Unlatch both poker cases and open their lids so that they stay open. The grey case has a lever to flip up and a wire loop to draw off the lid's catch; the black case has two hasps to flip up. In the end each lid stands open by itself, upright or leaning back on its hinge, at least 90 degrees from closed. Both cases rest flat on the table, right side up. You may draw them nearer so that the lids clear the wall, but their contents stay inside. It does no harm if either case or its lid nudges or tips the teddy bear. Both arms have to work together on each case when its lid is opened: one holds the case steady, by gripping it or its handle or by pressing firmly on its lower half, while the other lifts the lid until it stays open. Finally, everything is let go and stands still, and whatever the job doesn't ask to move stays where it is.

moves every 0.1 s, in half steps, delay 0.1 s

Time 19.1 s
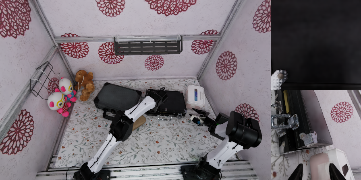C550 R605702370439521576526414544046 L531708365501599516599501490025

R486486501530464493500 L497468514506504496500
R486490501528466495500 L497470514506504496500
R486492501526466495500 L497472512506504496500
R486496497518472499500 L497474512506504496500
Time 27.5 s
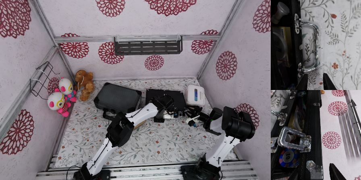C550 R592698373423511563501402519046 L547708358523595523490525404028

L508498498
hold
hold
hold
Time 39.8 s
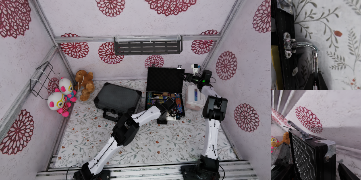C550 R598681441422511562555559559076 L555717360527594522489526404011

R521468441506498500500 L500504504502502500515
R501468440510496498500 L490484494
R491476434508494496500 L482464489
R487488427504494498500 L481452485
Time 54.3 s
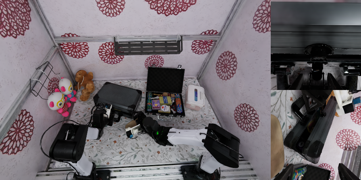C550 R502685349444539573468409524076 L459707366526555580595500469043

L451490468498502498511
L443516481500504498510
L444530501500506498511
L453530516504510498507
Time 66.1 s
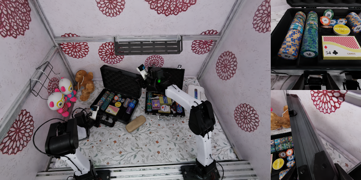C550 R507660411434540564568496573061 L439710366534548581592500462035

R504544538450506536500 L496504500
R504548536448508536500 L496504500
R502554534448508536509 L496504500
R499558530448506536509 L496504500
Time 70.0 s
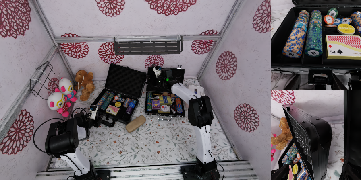C550 R525678418430548553569564534091 L437711367530548582594501465052

R545416444514500505500 L501468474
R543422444514500505500 L501462470
R541416442514500505500 L500448464502506500500
R539420444516498505500 L500448462500508500500
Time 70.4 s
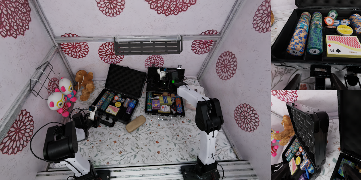C550 R532672410430547554569564534091 L435706364529548583594500467053

R539430444512498503500 L502454458498508500500
R528440461512498503500 L514476465496512498500
R515452477510500502500 L520486465492514496507
R507468484508500502500 L520488465492514496507
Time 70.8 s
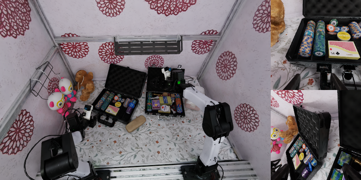C550 R536666405430544555568563536091 L432699360527547584595502468055

R505476486 L518478467496512498505
R505472488506500502500 L517474473498512498500
R504466490508500502500 L517480477498512498500
R502466492508500502500 L517484479498512498500
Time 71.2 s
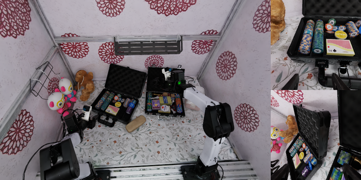C550 R536666404430545555568563536091 L432696357528548583595501468058

R502474494506500502500 L515480481500512498500
R502488498 L515474483502512498500
L515472485502512498500
R502508500 L517476489502512498500
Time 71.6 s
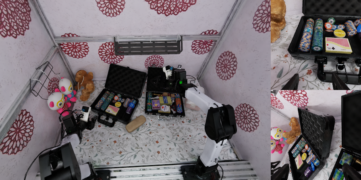C550 R536662403429542556568563538091 L431695355528549583595500468058

R502506502 L518480493502512500500
R502506502 L516480499504512500500
R500504502 L516480501504512500500
R500504502 L514478501506512500500
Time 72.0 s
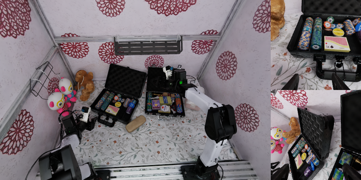C550 R537662403429542556568563538091 L432695354528550582595499468058

R500504502 L516478501506512500500
R500504500 L512480501506510500500
R500504500 L508486500504506500500
R500504500 L506494500
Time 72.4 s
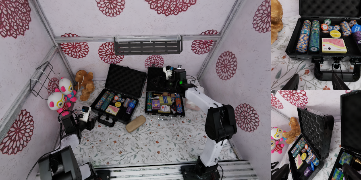C550 R537662403429542557568563538091 L433693354531548582593500464058

R500504500
R500504500
R500504500
R500504500
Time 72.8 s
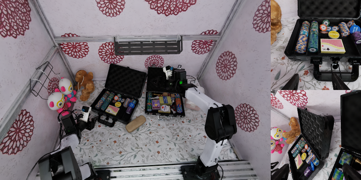C550 R537662403429542557568563538091 L433693354532548582593500463058

R500504500
R500504500
R500504500
hold
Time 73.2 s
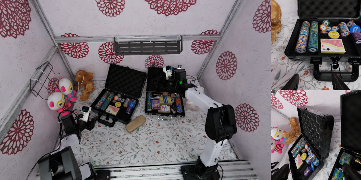C550 R537662403429542557568563538091 L433693354532548582593500463058

hold
hold
hold
hold
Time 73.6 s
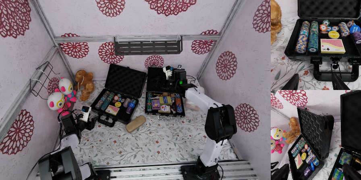C550 R537663403429542556568563538091 L433693354532548582593500463058

hold
hold
hold
hold
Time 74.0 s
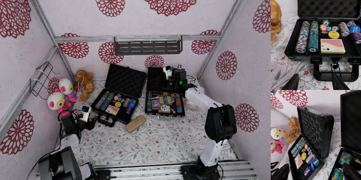C550 R537663403429542556568563538091 L433693354532548582593500463058

done
